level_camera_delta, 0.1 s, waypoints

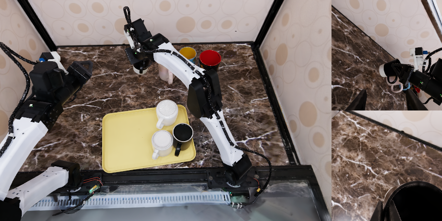R -148 652 665, -43 71 55, 83 8 55, 10. L -287 545 491, 20 33 92, 67 -73 12, 53. Camera 821, -1 86 51, 100 1 0

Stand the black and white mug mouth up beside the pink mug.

R503525506509498488490 L494532497490497503501
